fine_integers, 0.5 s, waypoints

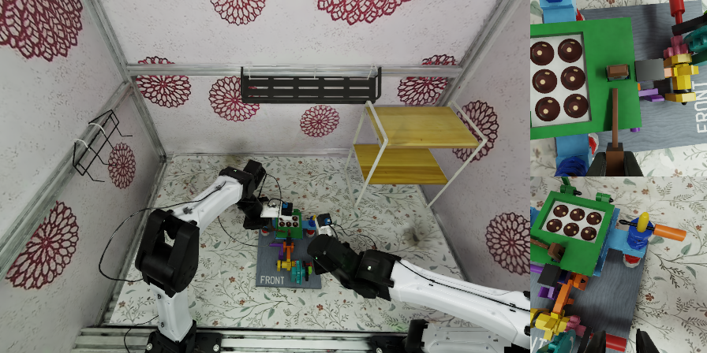R 233 -73 151, 66 15 -73, 23 -97 0, 25. L 313 78 127, -9 -45 -89, -99 14 3, 10. Camera -74 76 833, 65 2 -76, 2 -100 -1
23278,-7292,15082,-28342,-3337,-11086,2503,31271,7826,12711,18017,-20618,4016,986

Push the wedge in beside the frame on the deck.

23280,-7287,15089,-28326,-3329,-11096,2436,30374,7504,12880,17659,-20497,4115,0
